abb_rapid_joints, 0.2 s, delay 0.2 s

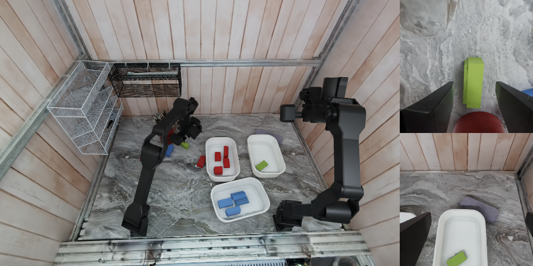R joints -9 73 102 -72 -7 -6, 302 -333 378, 74 0 -67, 0 -100 0, 86. L joints -25 136 128 -82 0 103, 418 110 84, 0 0 -100, -79 62 0, 37. Camera -199 56 875, 64 -2 -77, -3 -100 0
T_ROB_R: MoveAbsJ [-9.1,73.1,102.3,-71.7,-6.7,-6.0], vmax, fine, tool0;
T_ROB_R: g_MoveTo 86.0;
T_ROB_L: MoveAbsJ [-25.1,136.0,127.9,-81.8,-0.1,102.9], vmax, fine, tool0;
T_ROB_L: g_MoveTo 37.1;

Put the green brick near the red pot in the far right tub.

T_ROB_L: MoveAbsJ [-24.6,135.8,126.7,-80.7,-0.1,105.3], vmax, fine, tool0;
T_ROB_L: g_MoveTo 37.2;
